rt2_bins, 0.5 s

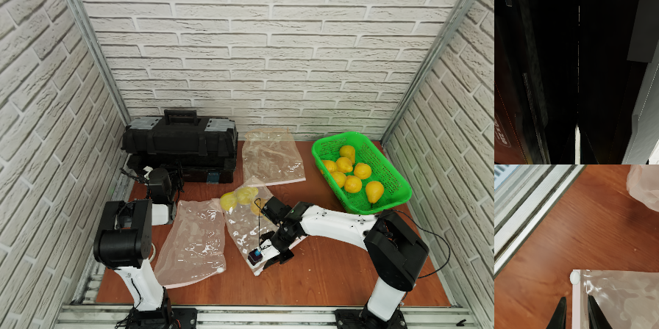R 157 5 56, -34 45 -83, 80 59 0, 21. L 490 320 146, 98 -2 -18, 18 0 98, 4. Camera -120 64 895, 63 0 -78, 0 -100 1

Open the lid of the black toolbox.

0 128 128 128 128 128 128 197 155 127 154 127 94 127 246
